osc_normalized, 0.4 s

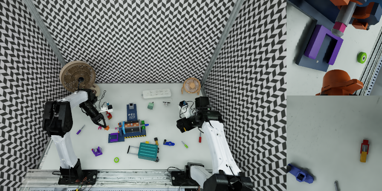R 250 -288 184, 38 18 -91, 43 -90 0, 92. L 269 197 104, -44 -54 -72, -57 -45 69, 19. Camera -114 -60 871, 64 1 -77, 1 -100 -1

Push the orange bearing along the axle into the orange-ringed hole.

[0.000, 0.000, 0.000, 0.000, 0.000, 0.000, -1.00, -0.011, 0.008, -0.085, -0.434, -0.103, 0.074, 0.87]
